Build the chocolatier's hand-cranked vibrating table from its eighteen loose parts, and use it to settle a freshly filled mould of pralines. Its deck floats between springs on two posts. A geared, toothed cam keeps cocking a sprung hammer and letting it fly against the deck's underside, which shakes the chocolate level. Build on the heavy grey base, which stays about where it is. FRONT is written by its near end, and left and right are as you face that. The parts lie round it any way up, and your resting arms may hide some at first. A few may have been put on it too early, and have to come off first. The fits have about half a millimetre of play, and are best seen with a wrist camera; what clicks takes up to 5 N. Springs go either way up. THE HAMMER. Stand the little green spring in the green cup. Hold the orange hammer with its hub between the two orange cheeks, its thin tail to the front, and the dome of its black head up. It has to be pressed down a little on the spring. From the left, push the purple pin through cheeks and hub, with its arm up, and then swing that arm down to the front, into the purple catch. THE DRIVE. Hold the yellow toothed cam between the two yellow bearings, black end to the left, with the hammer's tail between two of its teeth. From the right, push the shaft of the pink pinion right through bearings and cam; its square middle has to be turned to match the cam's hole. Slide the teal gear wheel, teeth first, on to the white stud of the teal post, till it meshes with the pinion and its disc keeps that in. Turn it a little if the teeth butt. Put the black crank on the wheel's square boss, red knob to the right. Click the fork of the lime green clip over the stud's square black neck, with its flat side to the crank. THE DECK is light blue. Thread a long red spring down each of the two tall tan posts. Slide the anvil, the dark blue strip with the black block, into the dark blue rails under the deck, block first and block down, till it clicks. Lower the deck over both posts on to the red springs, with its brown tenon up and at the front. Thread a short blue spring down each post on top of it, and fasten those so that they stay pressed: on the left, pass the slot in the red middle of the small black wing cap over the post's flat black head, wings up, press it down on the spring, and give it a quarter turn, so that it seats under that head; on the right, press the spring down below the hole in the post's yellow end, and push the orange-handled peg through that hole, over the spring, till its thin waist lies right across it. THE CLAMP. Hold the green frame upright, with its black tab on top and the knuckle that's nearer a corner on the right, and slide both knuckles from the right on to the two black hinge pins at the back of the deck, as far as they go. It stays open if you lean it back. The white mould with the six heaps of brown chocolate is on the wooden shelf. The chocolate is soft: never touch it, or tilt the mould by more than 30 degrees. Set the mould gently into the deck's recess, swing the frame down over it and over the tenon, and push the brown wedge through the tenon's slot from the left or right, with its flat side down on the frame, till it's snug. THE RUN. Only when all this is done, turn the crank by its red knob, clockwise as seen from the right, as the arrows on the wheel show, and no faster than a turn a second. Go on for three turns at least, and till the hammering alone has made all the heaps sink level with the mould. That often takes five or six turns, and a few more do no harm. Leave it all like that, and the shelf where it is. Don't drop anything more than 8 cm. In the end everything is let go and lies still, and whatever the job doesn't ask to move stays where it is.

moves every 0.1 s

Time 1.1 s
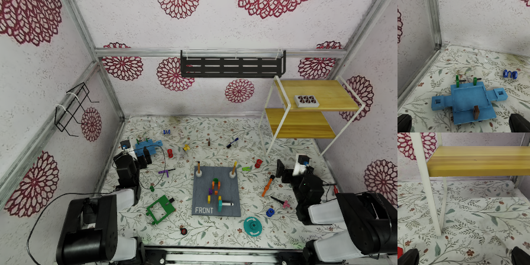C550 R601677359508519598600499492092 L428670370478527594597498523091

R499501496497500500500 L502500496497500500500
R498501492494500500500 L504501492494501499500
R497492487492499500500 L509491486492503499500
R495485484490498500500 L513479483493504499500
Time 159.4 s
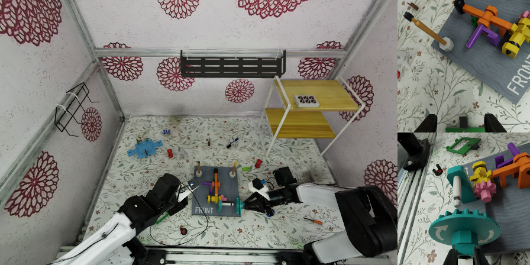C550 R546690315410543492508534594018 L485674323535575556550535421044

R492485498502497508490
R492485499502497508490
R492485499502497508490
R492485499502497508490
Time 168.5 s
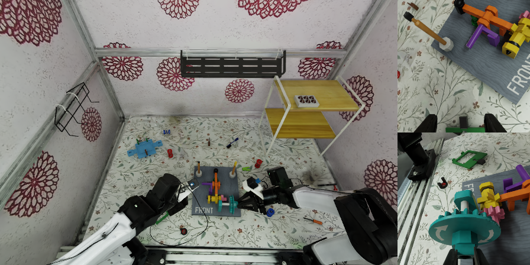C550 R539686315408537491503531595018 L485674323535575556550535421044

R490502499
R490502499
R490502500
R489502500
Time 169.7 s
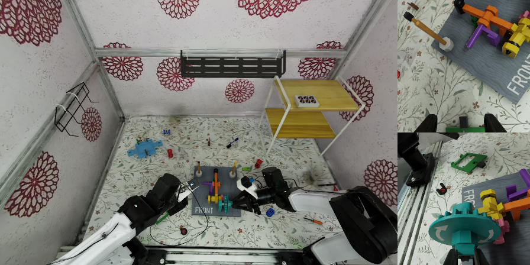C550 R534686315408537491505535594018 L485674323535575556550535421044

hold
hold
hold
R501500500495499500490
R504500501491499501490
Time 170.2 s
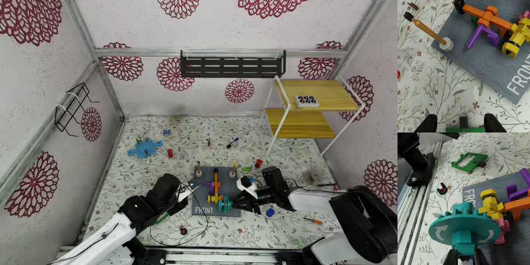C550 R534686315408537490504537593018 L485674323535575556550535421044

R504500500491499501490
R502500499495499501490
hold
hold
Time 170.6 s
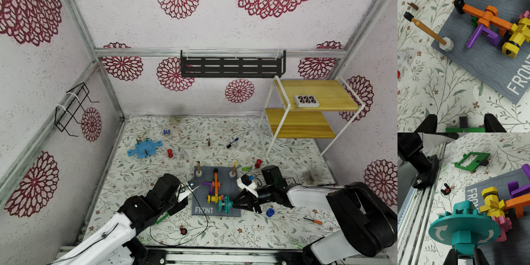C550 R534686315407535487503543590018 L485674323535575556550535421044

hold
R498500499
R495500498
R493500498
R491500500
R490500500
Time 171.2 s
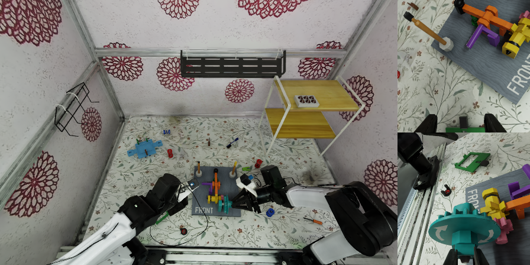C550 R533686315407535486503544590018 L485674323535575556550535421044

R490500500
R490500500
R489500500
R491500500
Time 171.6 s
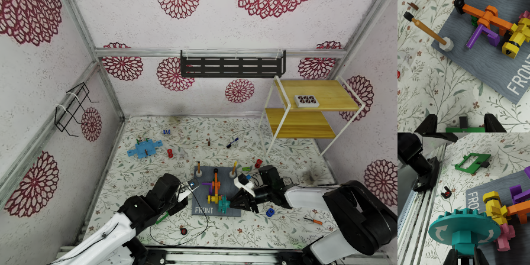C550 R532686315407535486504545589018 L485674323535575556550535421044

R492500500
R500500500500500500490
hold
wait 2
R499500500500500500514
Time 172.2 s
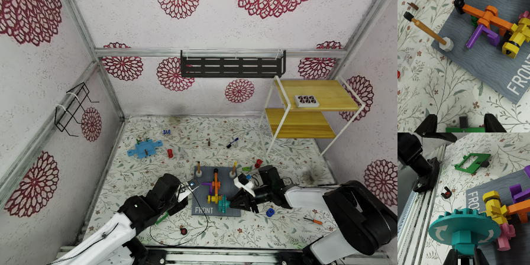C550 R532686315407535486504546589018 L485674323535575556550535421044

R499500500500500500510
R500500500500500500508
hold
hold
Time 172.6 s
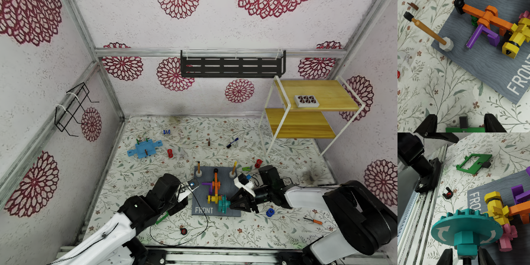C550 R532686315407534486503546589028 L485674323535575556550535421044

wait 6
R507500499498501499500
R515499498495501498500
R522495500496502498500
R527489503498504499500
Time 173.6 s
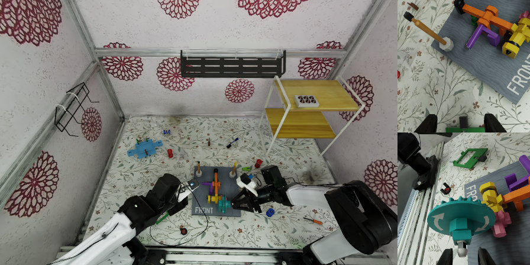C550 R536687316408537487508549587028 L485674323535575556550535421044

R527484505501508500500
R527482506503511501500
R527483506501516500500
R528488503497520499500
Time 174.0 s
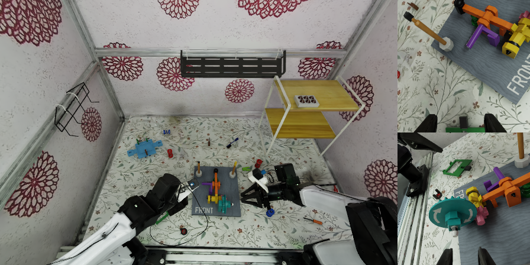C550 R543681320407536499517545588028 L485674323535575556550535421044

R528492501492523498500
R528493503490525498500
R529493506490526498500
R529494506489527498500
